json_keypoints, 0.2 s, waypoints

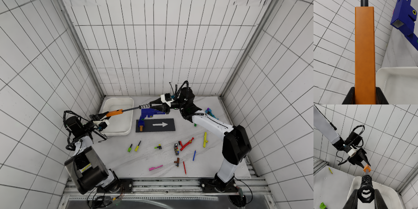R 323 84 369, -10 99 3, 93 9 36, 20. L 340 361 254, 75 -66 -7, -39 -35 -86, 22. Camera -120 61 893, 65 0 -76, 0 -100 0
{"right": {"points": [335.1, -35.1, 366.4, 304.1, 82.5, 362.1, 341.3, 86.0, 376.7]}, "left": {"points": [250.1, 439.6, 261.9, 332.0, 353.3, 235.6, 348.0, 367.8, 271.4]}}

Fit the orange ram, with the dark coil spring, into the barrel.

{"right": {"points": [336.1, -30.0, 367.4, 314.4, 88.4, 367.5, 332.9, 90.1, 375.0]}, "left": {"points": [250.2, 439.7, 261.9, 336.3, 357.2, 244.9, 343.9, 364.1, 262.0]}}
